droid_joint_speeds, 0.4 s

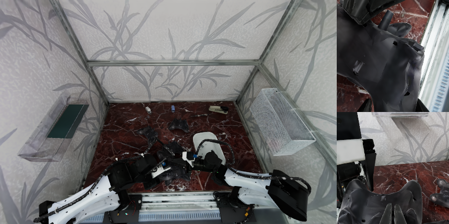R joints 52 72 19 48 -28 -1, 153 28 204, 16 99 -5, 99 -16 -1, 2. L joints -59 48 48 -59 6 7, 93 109 177, 17 -50 -85, -93 -36 2, 51. Camera -82 64 912, 62 -2 -79, -2 -100 0

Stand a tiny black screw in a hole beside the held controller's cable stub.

[0.01, 0.01, 0.00, -0.03, 0.01, 0.00, 1.00, 0.00, 0.00, 0.01, 0.00, 0.01, 0.00, 0.89]
